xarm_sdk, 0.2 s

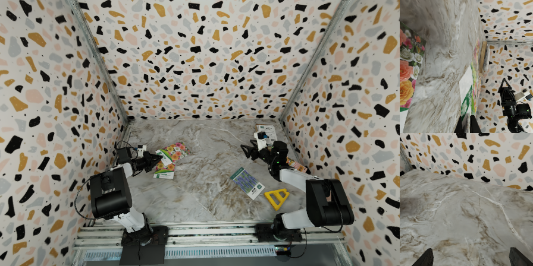R 395 -207 178, 80 55 -26, 53 -84 -14, 72. L 350 266 125, 53 -78 -33, 18 -28 94, 4. Camera -132 77 902, 64 -3 -76, -3 -100 2
right.set_servo_cartesian([394.6, -207.0, 178.5, -152.0, -72.7, 5.3])
right.set_gripper_position(641)
left.set_servo_cartesian([349.7, 265.7, 125.1, 109.5, -0.3, 34.4])
left.set_gripper_position(40)

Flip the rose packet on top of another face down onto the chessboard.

right.set_servo_cartesian([371.6, -142.1, 187.1, -108.5, -47.2, -22.1])
right.set_gripper_position(642)
left.set_servo_cartesian([335.9, 195.4, 171.4, 104.7, 1.4, 19.7])
left.set_gripper_position(0)
